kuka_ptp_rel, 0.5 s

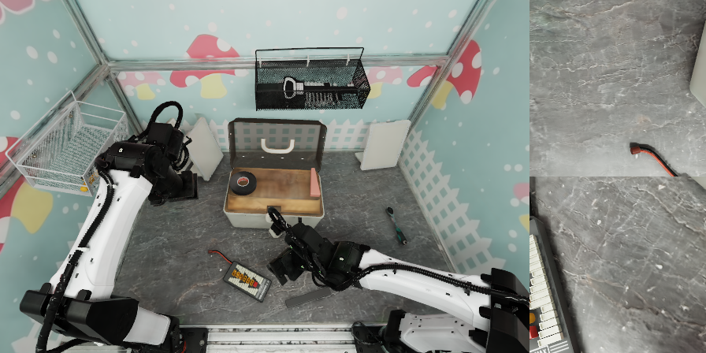R joints 57 79 49 -23 2 16, 199 -7 112, 35 48 -80, 68 -72 -13, 91. L joints -10 88 102 -84 -6 -16, 314 271 269, 34 5 -94, 15 -99 0, 68. Camera -55 44 795, 63 0 -77, -1 -100 0

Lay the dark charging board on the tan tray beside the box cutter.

R: PTP_REL {A1 7.53, A2 2.75, A3 -9.75, A4 16.10, A5 1.94, A6 -3.49}
R: GRIP(92.3)
L: PTP_REL {A1 2.20, A2 -1.90, A3 -1.49, A4 -0.44, A5 0.10, A6 0.48}
L: GRIP(67.9)
